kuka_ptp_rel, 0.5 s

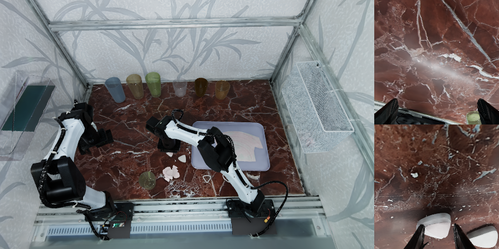R joints 52 133 109 -66 0 61, 275 45 22, -2 -1 -100, -15 -99 2, 36. L joints 11 87 69 -71 0 -15, 256 352 124, -1 0 -100, 43 -90 0, 94. Camera -132 -36 963, 51 0 -86, -2 -100 -1

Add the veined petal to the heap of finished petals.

R: PTP_REL {A1 -0.05, A2 0.77, A3 1.34, A4 -1.40, A5 -0.17, A6 -0.04}
R: GRIP(18.1)
L: GRIP(95.0)
